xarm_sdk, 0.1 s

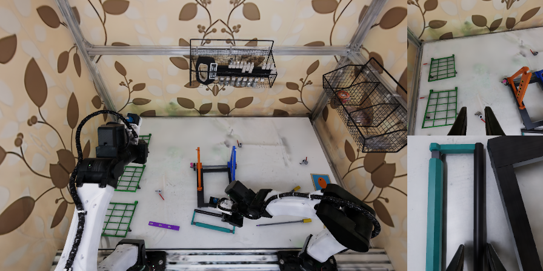R 162 -18 19, 6 48 -88, 98 -21 -4, 25. L 301 275 322, 76 -14 -63, -18 -98 0, 20. Camera -130 63 898, 63 0 -77, 0 -100 0
right.set_servo_cartesian([161.8, -17.9, 19.2, -177.1, -28.7, 76.5])
right.set_gripper_position(226)
left.set_servo_cartesian([301.0, 275.3, 322.0, -179.9, -50.7, -10.5])
left.set_gripper_position(184)

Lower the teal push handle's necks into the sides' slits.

right.set_servo_cartesian([164.7, -16.7, 19.1, -177.5, -28.7, 76.5])
right.set_gripper_position(218)
left.set_servo_cartesian([300.8, 275.3, 321.8, -179.9, -50.6, -10.5])
left.set_gripper_position(186)
